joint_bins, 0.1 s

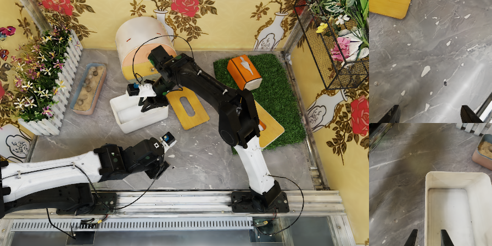R joints 41 133 122 -61 -42 -67, 321 116 156, -25 67 -70, 91 41 6, 27. L joints -67 68 37 -25 -9 -14, 141 45 100, 36 -43 -83, -77 -64 0, 64. Camera -103 -20 846, 46 -2 -89, -1 -100 2

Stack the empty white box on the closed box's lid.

128 128 128 128 128 128 70 128 128 128 128 128 128 173
